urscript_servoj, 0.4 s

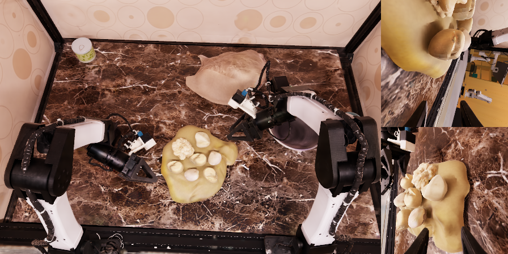R joints 11 116 76 -53 -54 -49, 339 -130 81, -12 80 -58, 76 -30 -57, 43. L joints -11 116 57 -65 62 38, 201 120 64, -40 -83 -38, -17 -34 92, 42. Camera -2 8 866, 42 -1 -91, -1 -100 0
servoj([0.1958, 2.0276, 1.3350, -0.9256, -0.9404, -0.8600]) # right
rq_move(140) # right
servoj([-0.1917, 2.0227, 0.9920, -1.1398, 1.0886, 0.6594]) # left
rq_move(141) # left

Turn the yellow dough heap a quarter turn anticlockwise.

servoj([0.1608, 1.7729, 1.0537, -0.6959, -1.0236, -0.5696]) # right
rq_move(144) # right
servoj([-0.1471, 2.1012, 1.1551, -1.2685, 1.0330, 0.6717]) # left
